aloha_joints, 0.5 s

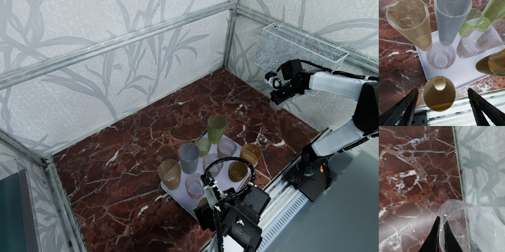R joints -23 81 54 -34 4 -19, 306 -448 115, 41 -24 -88, -13 -97 20, 9. L joints -77 58 44 -58 -32 -63, 128 132 142, 56 -13 -82, -17 -98 3, 88. Camera 46 284 759, 47 -37 -80, -61 -79 0
[-1.349, 1.004, 0.763, -1.019, -0.552, -1.105, 0.93, -0.401, 1.413, 0.934, -0.595, 0.064, -0.332, 0.09]

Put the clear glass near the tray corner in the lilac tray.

[-0.794, 0.913, 0.927, -1.099, -0.435, -0.700, 1.00, -0.013, 1.069, 0.937, -0.982, 0.138, -0.144, 0.04]
